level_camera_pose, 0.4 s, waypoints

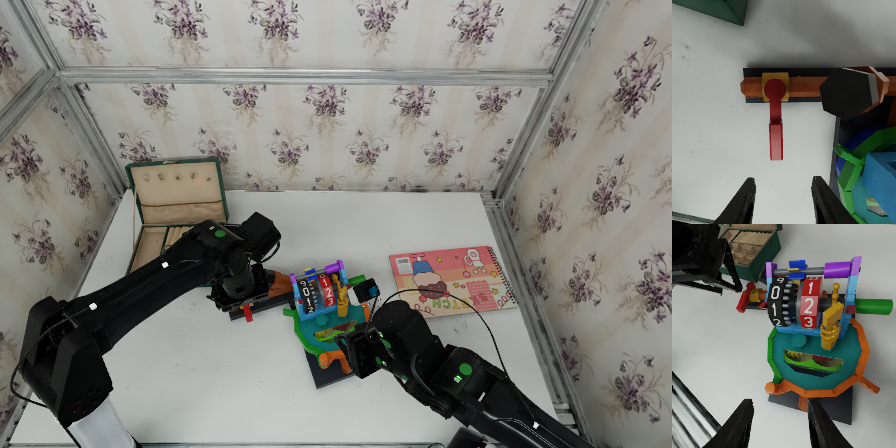R 36 675 310, -54 63 55, 82 25 52, 39. L -176 730 411, -4 98 18, 94 -3 35, 40. Camera 867, 1 76 65, 100 -2 0
R509669328446563555582525552039 L456682353496598518594497535040

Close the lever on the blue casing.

R509669328446563555582525552040 L455684352494598516594500535040
